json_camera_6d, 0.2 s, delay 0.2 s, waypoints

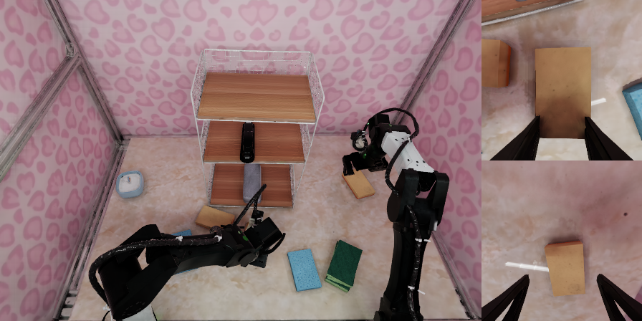R 426 36 1027, -3 47 88, 99 -14 10, 93. L 35 277 869, 13 30 94, 96 18 -19, 57. Camera 885, -1 -64 -77
{"right": {"position": [0.426, 0.036, 1.027], "rotation": [-0.170, -0.874, 0.455, 0.985, -0.137, 0.104], "gripper": 0.093}, "left": {"position": [0.035, 0.277, 0.869], "rotation": [0.229, -0.937, 0.264, 0.964, 0.181, -0.193], "gripper": 0.057}}

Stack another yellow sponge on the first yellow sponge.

{"right": {"position": [0.425, 0.036, 1.026], "rotation": [-0.167, -0.872, 0.460, 0.986, -0.135, 0.102], "gripper": 0.094}, "left": {"position": [0.027, 0.271, 0.869], "rotation": [0.218, -0.948, 0.231, 0.970, 0.184, -0.161], "gripper": 0.016}}
